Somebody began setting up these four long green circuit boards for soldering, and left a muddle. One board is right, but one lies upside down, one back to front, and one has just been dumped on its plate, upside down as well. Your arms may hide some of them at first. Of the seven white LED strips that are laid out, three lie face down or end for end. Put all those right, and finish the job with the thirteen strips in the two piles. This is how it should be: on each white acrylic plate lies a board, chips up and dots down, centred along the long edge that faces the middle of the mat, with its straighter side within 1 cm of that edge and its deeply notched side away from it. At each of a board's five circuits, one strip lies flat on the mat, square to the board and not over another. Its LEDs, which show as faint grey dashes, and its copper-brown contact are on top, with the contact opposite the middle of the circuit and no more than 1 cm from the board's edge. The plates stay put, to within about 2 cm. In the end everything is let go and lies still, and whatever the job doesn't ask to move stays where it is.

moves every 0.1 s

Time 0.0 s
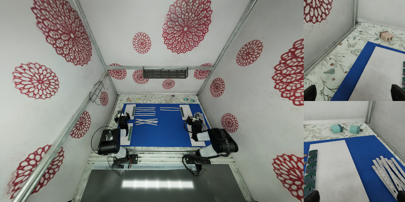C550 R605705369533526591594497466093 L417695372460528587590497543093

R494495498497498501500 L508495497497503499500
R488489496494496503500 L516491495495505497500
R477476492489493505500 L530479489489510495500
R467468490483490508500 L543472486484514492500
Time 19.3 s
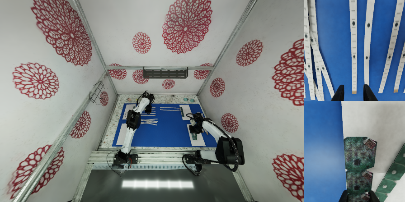C550 R591716326501600504600499490023 L484706385498600503500497600024

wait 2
R500502500 L500501500500508500500
R499505499499500500500 L500501500500517500500
R498511498 L498501501501535500500
R497515498498500500500 L496500502501550500500
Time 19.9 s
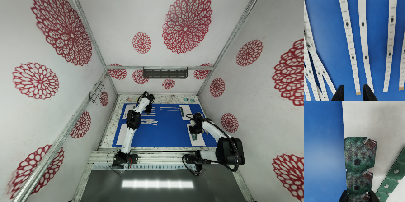C550 R591717325501600504600499490023 L484707385499600503512497599024

R498517499 L495498502501562500500
R499516501 L497495503502569500500
R500511504 L498495502502573500500
R500509505 L499495501502575500500
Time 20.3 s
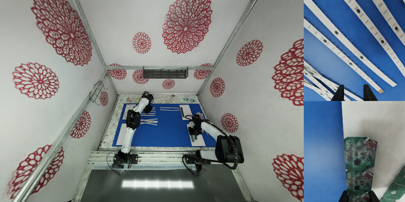C550 R590721323501600501600499490023 L484709385500600502572498569024

R500506505 L499494501502576500500
R500505504 L499492502502576500500
R500504503 L499491503503576499500
R500504503 L499490503503576499500
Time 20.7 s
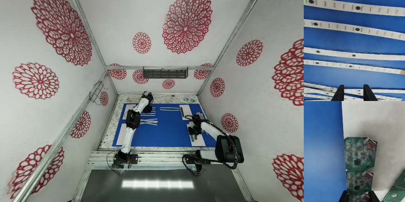C550 R590722324501600502600499490023 L485709384502600500600498505024

R500504503 L498490503503576499500
R500503502 L499489504503576499500
R500502501 L499489503503576499500
L500489503503576499500
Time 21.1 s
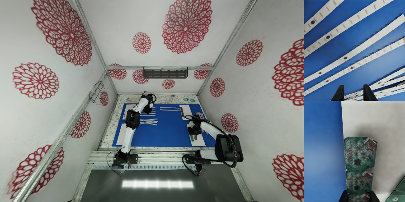C550 R590722324501600502600499490023 L485710382502600498584497446024

L499489503503576499500
L498489503503575499500
L499488503503563499500
L500488503503551498500
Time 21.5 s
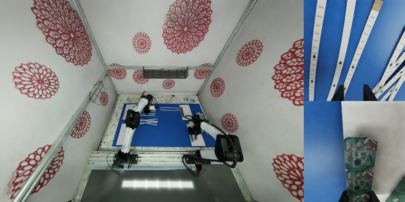C550 R590723325501600503600499490023 L483710380501600496531496405024

L501487503503534498500
L502487503503520498500
L502487503503511498500
L502487502503506498500
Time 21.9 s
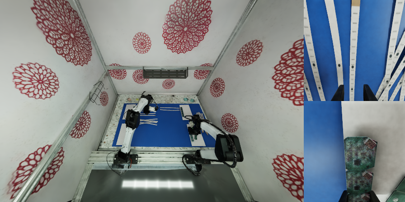C550 R590723325501600502600499490023 L482710379500600495504495400024

L502487502503504498500
L502488502503502498500
L502488502503501498500
L502488502503500498500
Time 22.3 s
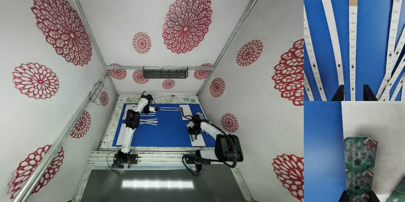C550 R590723325501600502600499490023 L482710379500600495502495400024

L502488502503500498500
L502490502
L502495501
hold
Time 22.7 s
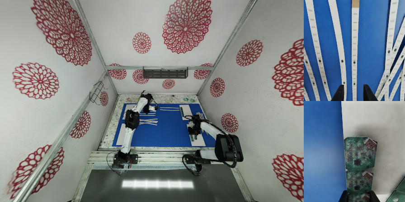C550 R590723325501600502600499490023 L482706380501600498502498400024

L502502501
L502502500
L502502500
L501502500
L501502501
L501502500
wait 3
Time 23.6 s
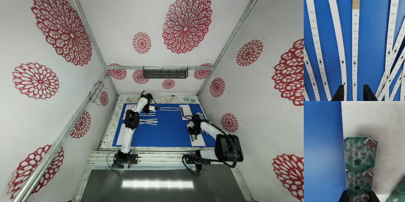C550 R590723325501600502600499490023 L483706380502600498502498400024

R500500500499500500518 L503505499
R500500500499500500518 L506509498499501500500
R500499500499500501512 L510516498
L512523497
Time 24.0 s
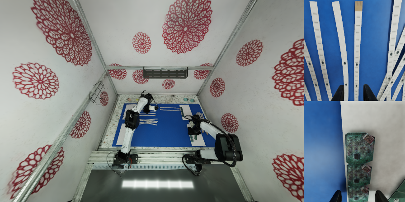C550 R590723324501600501600499490040 L483706381503600500502500400024

R500494502 L511528497
R500490503 L511530497498501501500
R501481505 L509530499
R502474506502501500500 L506530500499500501500
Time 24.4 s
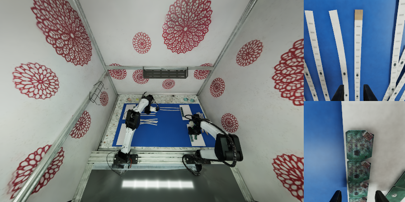C550 R590721324501600500600499490040 L486711381503600501500501400024

R507471508502504500500 L504528500
R513471509502507500500 L503526498
R528478515501515500500 L503522497
R540486521500522500500 L502521495497500501500
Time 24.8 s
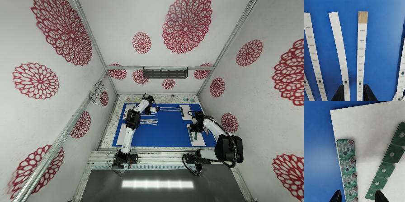C550 R595713329501600502598499481040 L486715381504600502500502400024

R541494521499522501500 L501521493496500502500
R536498518499519500500 L501519493496500502500
R522497512500513500500 L501519493496500502500
R513496508501508500500 L500519492495500502500
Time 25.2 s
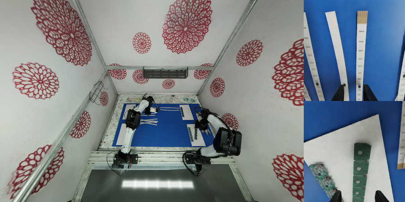C550 R605713335501600500593499463040 L486716381504600502500502400024

R507496505501504500500 L500518492495500502500
R504497503 L501517493496500502500
R503498503 L501516493496500502500
R503498503 L501516493496500502500
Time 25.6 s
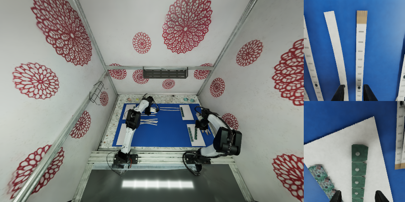C550 R606712335501600500592499461040 L486717381503600501500501400024

R503498503 L501516493496500502500
R503498503 L501514493496500502500
R503498503 L501509495497500501500
R501498502 L500503498
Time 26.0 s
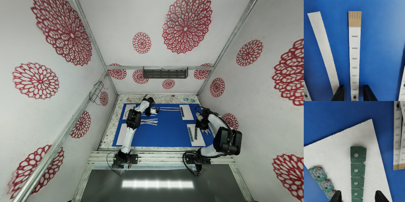C550 R607712336501600501592499460040 L486720380502600498500498400024

hold
hold
hold
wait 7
R500506500 L500501499499499501489
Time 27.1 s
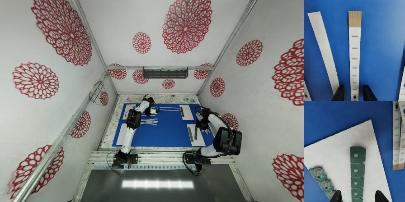C550 R607712336501600501592499460040 L486720379502600498500498400022

R500512500 L500501499499499501489
R501522500 L500501500500500500488
R500531499 L499501501500500500494
R500532499 L501497501
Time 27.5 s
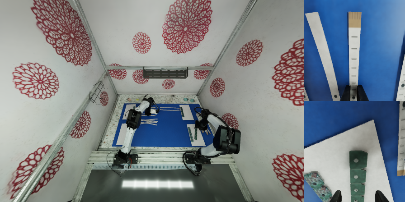C550 R607716335501600500592499460040 L486720379502600497501497400008

R501527501 L502492502
R501518503 L504482503
R501514502 L506473503
R500510500 L504466504502492500500
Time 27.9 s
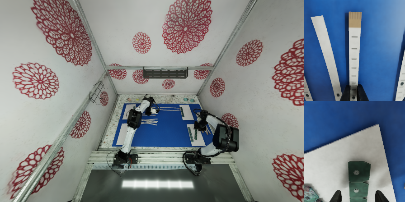C550 R607721336501600501592499460040 L487718380502600496501496400008

R500508499 L500462503502482500500
R500507498 L493467501501463500500
R499507497 L487472499500447500500
R499507496 L485477498500434500500
